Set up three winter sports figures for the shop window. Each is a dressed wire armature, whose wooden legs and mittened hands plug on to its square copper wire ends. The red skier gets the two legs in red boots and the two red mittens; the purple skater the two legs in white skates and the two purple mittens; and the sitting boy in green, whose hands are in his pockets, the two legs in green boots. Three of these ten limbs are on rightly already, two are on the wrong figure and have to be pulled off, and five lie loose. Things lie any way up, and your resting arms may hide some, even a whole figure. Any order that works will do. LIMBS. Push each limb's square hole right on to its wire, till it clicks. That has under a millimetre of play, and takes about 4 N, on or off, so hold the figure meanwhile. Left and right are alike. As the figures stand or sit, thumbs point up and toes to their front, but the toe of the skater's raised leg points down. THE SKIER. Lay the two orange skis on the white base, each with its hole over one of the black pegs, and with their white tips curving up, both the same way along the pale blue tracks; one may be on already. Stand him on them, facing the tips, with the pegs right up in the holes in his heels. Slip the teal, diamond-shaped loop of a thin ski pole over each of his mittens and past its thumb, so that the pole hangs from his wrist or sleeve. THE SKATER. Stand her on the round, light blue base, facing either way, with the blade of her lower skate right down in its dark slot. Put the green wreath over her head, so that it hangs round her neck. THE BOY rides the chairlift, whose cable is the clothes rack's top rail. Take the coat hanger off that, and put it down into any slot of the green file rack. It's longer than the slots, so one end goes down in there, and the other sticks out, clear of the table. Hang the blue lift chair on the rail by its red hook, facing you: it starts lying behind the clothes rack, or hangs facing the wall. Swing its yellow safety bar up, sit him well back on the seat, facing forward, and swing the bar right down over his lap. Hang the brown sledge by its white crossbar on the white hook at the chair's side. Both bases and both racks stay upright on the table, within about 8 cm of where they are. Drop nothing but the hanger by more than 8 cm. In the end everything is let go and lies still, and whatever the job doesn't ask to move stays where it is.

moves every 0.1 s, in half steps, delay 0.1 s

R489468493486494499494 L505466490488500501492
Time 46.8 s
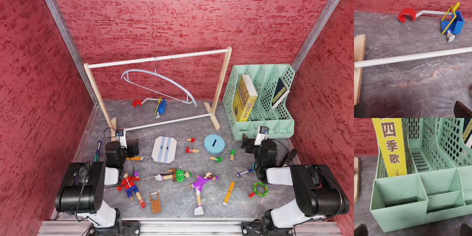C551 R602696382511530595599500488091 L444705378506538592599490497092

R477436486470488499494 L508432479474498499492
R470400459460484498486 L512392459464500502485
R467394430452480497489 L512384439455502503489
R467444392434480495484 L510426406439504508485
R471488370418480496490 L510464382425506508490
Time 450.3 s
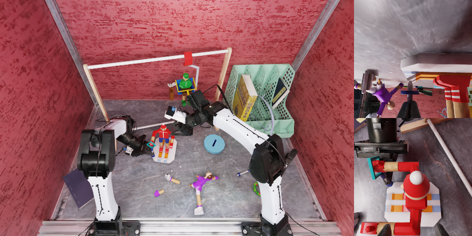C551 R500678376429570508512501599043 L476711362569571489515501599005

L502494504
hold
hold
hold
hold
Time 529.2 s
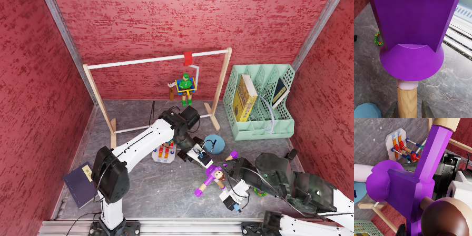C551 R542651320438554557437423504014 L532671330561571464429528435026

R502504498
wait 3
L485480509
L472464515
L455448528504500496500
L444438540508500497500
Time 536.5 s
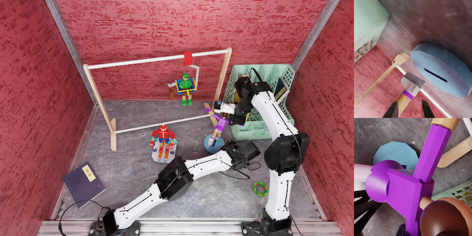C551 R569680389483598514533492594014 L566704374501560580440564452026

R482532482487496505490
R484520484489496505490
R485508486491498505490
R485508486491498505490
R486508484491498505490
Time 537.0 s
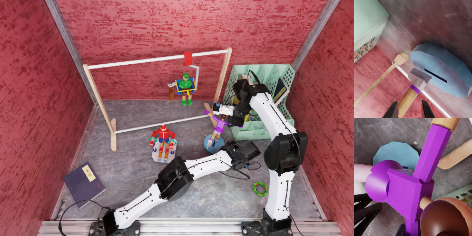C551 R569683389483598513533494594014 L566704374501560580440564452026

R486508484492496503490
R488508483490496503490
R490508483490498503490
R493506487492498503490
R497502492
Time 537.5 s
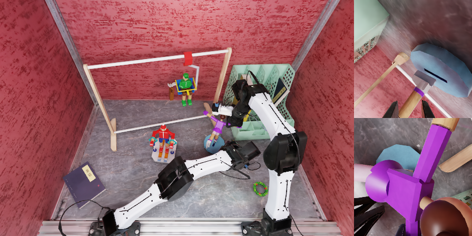C551 R567684388481598511532496595014 L566704374501560580440564452026

R501498494
R500496498
R502496502
R502496502
hold
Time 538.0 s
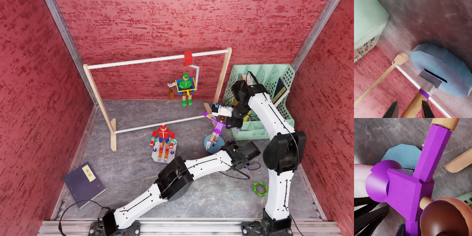C551 R567684387480598508532498595014 L566704374501560580440564452026

hold
hold
R502500502498498502490
R500502504495496506490
R500502504495496506490
R500504500496496504490
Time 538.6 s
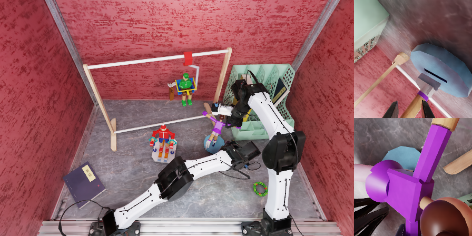C551 R566684388479597508531499595014 L566704374501560580440564452026

R504502496
R506500497
R506500499
R508500499
R506502499
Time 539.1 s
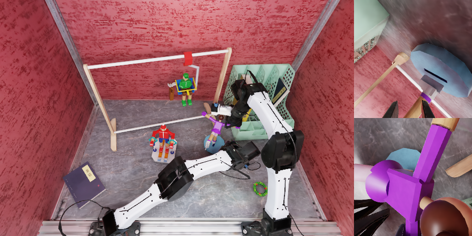C551 R566684388478597506530501595014 L566704374501560580440564452026

R504502500
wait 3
R500506500
R502512500
R502518500
R502520500
R504512504
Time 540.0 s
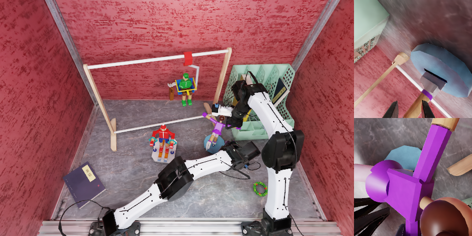C551 R566686387478597505530502595014 L566704374501560580440564452026

R504504504
R504504500
R504504500
R504504500
R504504500
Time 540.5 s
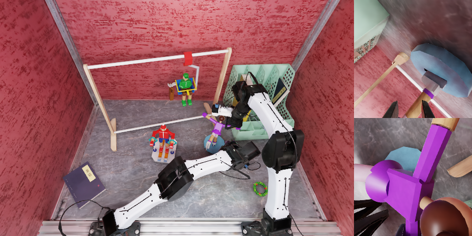C551 R566687388476597505530502595014 L566704374501560580440564452026

hold
hold
hold
R504502500
R504502500
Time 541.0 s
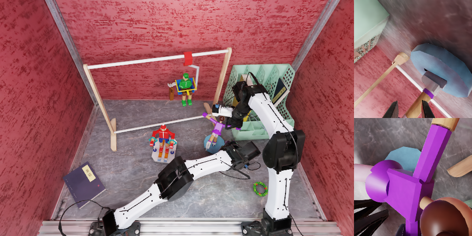C551 R567687388476597506530502595014 L566704374501560580440564452026

R504502500
R504502500
R506498499506500501490
R509492495512500503490
R507494495512500503490
R504494502508500503490
R501494508
R501494506
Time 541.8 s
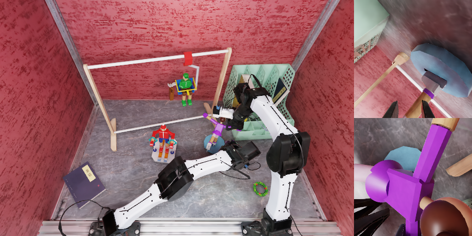C551 R567686386476597510530498596014 L566704374501560580440564452026

R502494504
R502494504
R502494502
R500494502
R500494502
R500494502
R500496502
R498496502
R498494502
R498496502
R498500504
R496504504502500498490
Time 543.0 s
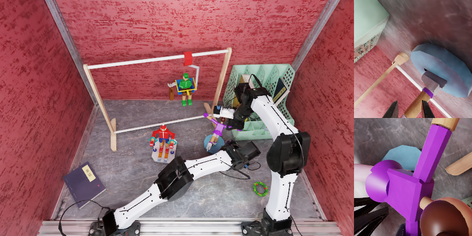C551 R568686386476597510530498595014 L566704374501560580440564452026

R496504504
R496504502
R494504499
R494504499
R494504499
R494504499
R494504499
R494504499
R496504500
R498504500
R498504500
R498504500
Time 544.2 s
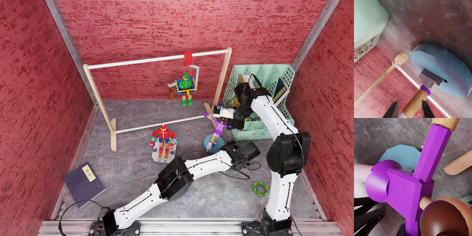C551 R568687387477597511530496595014 L566704374501560580440564452026

hold
hold
hold
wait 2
R500508500
R498512500
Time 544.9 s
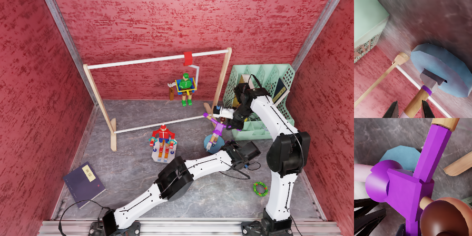C551 R567687387476597511530497595014 L566704374501560580440564452026

R498512500
R496508502
R494508501500498500490
R494506501
R498504502
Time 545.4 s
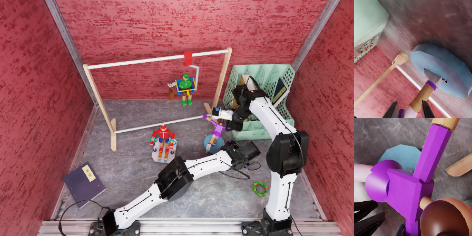C551 R567690387477597510530497595014 L566704374501560580440564452026

R500504500
R500504500
R500504500
R500504500
R500504500
R500504500
hold
hold
R500504500
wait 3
R500504500498500500522
R500504500498500500522
R500502500498500500518
R500492498
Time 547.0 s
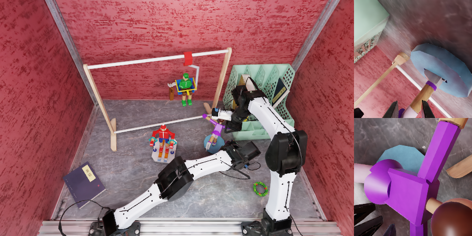C551 R567692388477597509530498596034 L566704374502560580440564452026

R500484498
R500484498
R500484498
R500484498
R500488496
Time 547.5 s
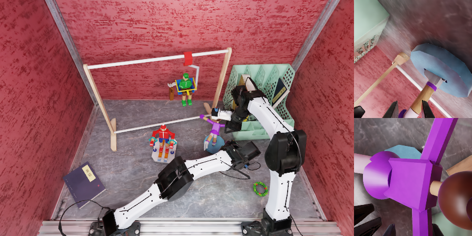C551 R567692388477597509530498595034 L566704374502560580440564452026

R500490496
R500490496
R498490496
R498490496
R498492498
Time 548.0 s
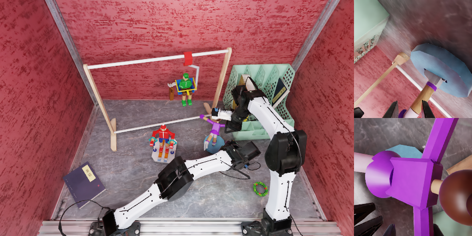C551 R567691388477597509530498595034 L566704374502560580440564452026

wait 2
R500504500
R500504500
R500504500
R498504500
R498504500
R500504500
R500504500
hold
R504484500 L500488484
R510466501 L499478468
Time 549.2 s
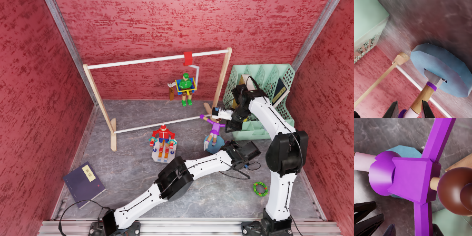C551 R567690387477597510530497595034 L566704374502560580440564452026

R514442499 L495464453
R519434494 L490448439
R540436482502504500500 L463426464497490488505
R557442470504506500500 L436410499494482477505
R580452446510508501511 L416388513490480465509
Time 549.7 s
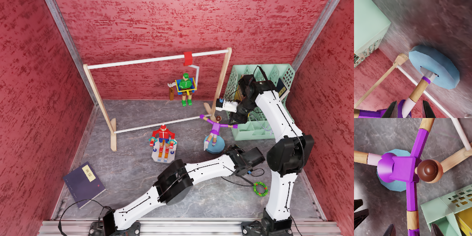C551 R570675388476596516530491595034 L567699365503562579439564452029

R594440429520508504511 L410376519484482456506
R594462411522504502517 L411370503485490452507
R587488412522500502511 L421370482485498448500
R571536415512496501515 L431390471487504452500
R563566420504494500509 L439408470488504457500
